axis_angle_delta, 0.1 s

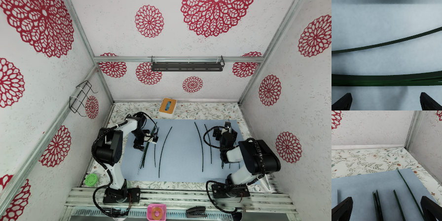R 351 -357 100, 90 -34 -26, -33 -94 10, 93. L 300 193 41, -7 -17 -98, -97 26 2, 93. Camera -155 46 901, 66 -1 -75, -4 -100 -2

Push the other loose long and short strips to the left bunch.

right position: 0.0 0.0 0.0
left position: -0.2 -6.8 1.6; rotation: 0.91 -0.37 -0.19 5.6
